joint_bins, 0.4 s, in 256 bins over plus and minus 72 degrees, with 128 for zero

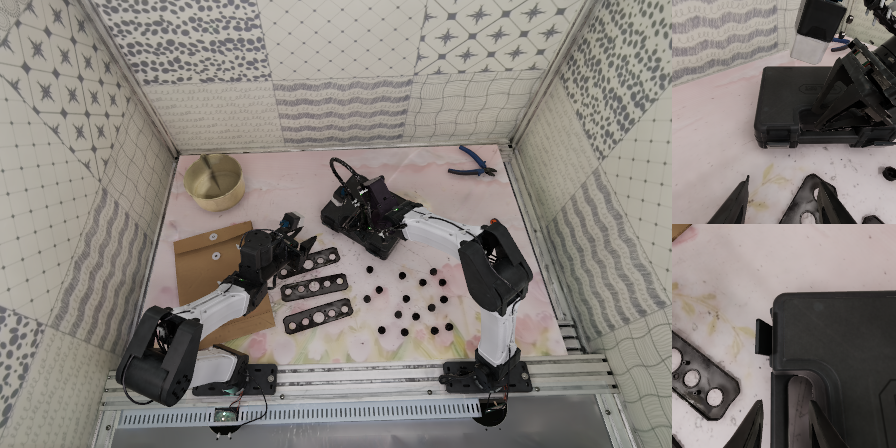R joints 36 112 78 -17 -11 -14, 390 16 81, 38 51 -77, 80 -60 0, 32. L joints -21 73 23 29 15 7, 327 135 131, 74 -56 -36, -60 -80 1, 48. Camera -139 38 977, 51 2 -86, -1 -100 -2

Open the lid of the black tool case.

128 129 125 131 128 128 88 128 128 128 128 128 128 132
